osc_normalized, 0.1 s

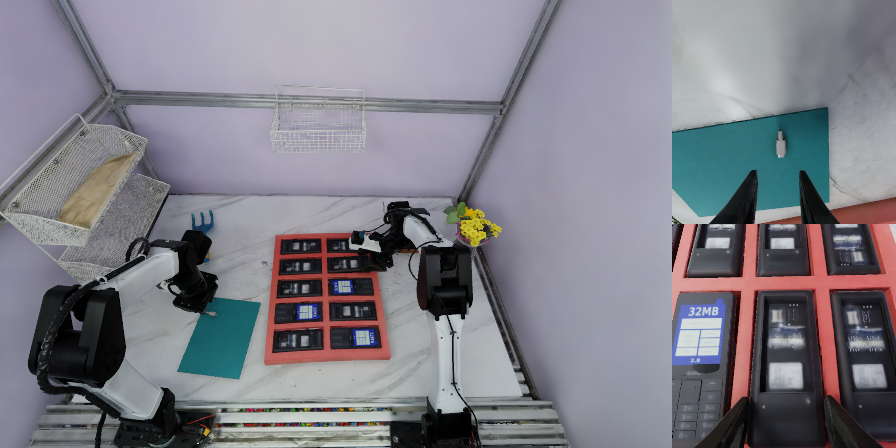R 455 -147 45, -4 64 -77, 100 7 1, 55. L 279 287 60, -1 0 -100, 97 -23 -1, 31. Camera -98 -54 862, 65 0 -76, 3 -100 3

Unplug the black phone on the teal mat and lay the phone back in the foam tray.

[-0.001, -0.005, 0.000, 0.005, -0.002, 0.002, 0.15, 0.000, 0.000, 0.000, 0.000, 0.000, 0.000, 0.33]
